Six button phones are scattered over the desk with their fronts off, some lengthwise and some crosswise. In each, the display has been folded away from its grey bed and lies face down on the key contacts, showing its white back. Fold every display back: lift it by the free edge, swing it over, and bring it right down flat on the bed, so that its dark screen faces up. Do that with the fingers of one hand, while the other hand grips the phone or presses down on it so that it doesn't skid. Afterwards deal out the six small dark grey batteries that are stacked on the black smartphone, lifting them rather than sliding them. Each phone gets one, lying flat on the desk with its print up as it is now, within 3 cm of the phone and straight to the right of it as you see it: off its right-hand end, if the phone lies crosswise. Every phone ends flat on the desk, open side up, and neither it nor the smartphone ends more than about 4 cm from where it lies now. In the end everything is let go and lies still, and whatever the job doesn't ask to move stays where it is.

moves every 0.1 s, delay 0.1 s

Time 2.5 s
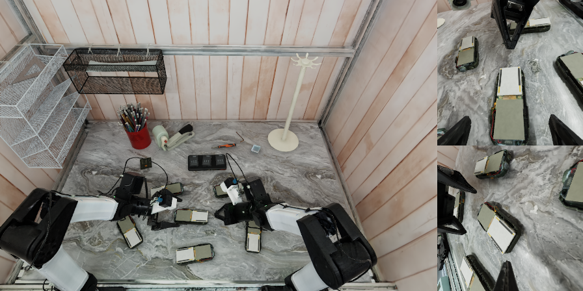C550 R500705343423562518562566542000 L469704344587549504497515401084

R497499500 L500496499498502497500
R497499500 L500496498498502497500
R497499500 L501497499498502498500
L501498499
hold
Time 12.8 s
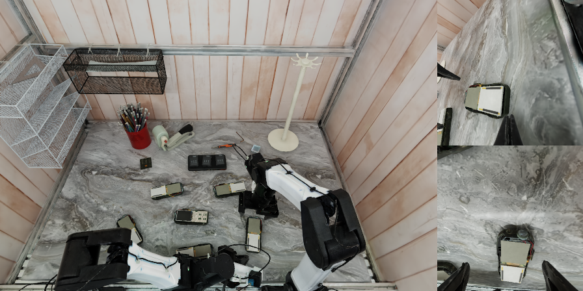C550 R532704341488599488599511490082 L525708308572555542497562422000

R504502492496502498500 L514487499500501493500
R503501495497501499500 L510489498500501494500
R502501497 L506492498500501496500
R501501498 L504495498499501497500
L503498498
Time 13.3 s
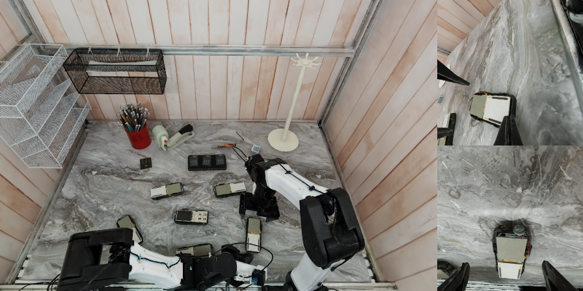C550 R533705339490598485599508488082 L529705308575551542501563422000

L501499498
L500500499
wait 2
R501504499498500499500 L501505500
R502509499496501497500 L501509501500500502500
R502516499493501496500 L502515503500499504500
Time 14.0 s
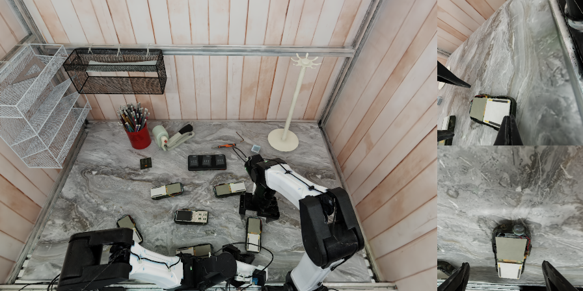C550 R533705339490598483599508488082 L530705308576550541501562422000

R502520500491501496500 L501518505500499505500
R501519502491500496500 L501517507500499505500
R500516502492500497500 L498518509501498506500
R500510501495500498492 L497514510501498505500
R501506500496500498492 L497512508501499505500
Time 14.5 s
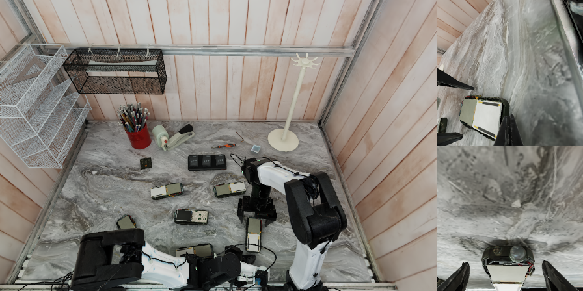C550 R533713338495596472599501487080 L531710309574553541499562422000

R501502499498500499492 L496509506501499505500
L496507505501499504500
L496506504501499504500
L495506504501499504500
L495506504501500504500
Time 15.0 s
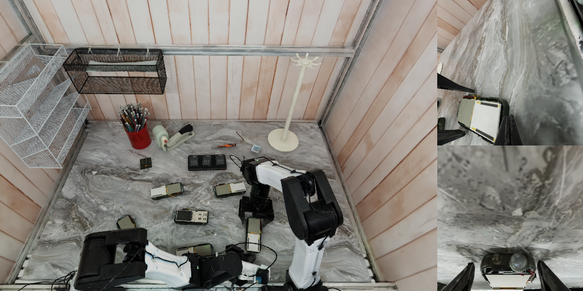C550 R533715339496595470599500487071 L531711310573554542499562421000

L495506504501500504500
L496505503501500503500
L497504502
L498503500
L499502500
